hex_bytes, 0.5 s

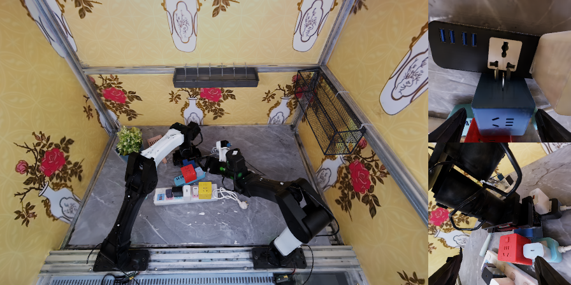R -50 704 486, -77 31 56, 56 75 36, 82. L -142 819 558, 0 100 1, 94 0 33, 82. Camera 882, -1 76 65, 100 1 0

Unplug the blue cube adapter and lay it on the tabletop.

8008008008008008001BF7F97F88A38217FF80A1DD
